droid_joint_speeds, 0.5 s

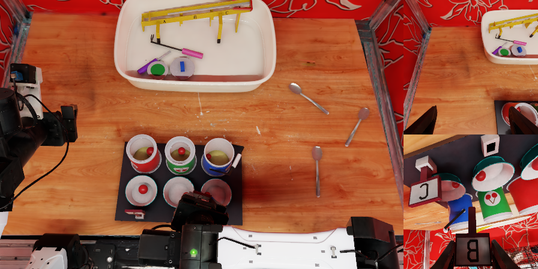R joints 88 99 78 -69 42 -75, 124 0 143, 67 -3 -75, 24 96 17, 41. L joints 0 53 62 -49 -1 0, 275 303 267, 77 0 -64, 0 -100 -1, 80. Camera -12 18 860, 38 -3 -93, 1 -100 3

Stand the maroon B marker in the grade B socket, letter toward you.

[0.13, 0.30, 0.15, 0.00, 0.02, -0.18, 1.00, 0.00, 0.00, 0.00, 0.00, 0.00, 0.00, 0.08]
